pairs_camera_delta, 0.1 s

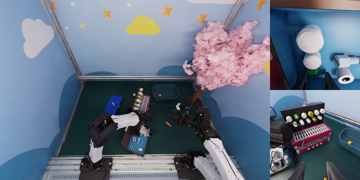R 241 152 769, -70 -26 67, 68 -54 50, 40. L 8 319 885, -5 63 78, -26 74 -62, 34. Camera 903, 1 -65 -76

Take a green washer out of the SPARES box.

R: rotation rx=+0.0 ry=+0.0 rz=+0.0 grip=+1 | L: position x=+4 y=-1 z=+6 rotation rx=-0.5 ry=-0.7 rz=-0.1 grip=+1
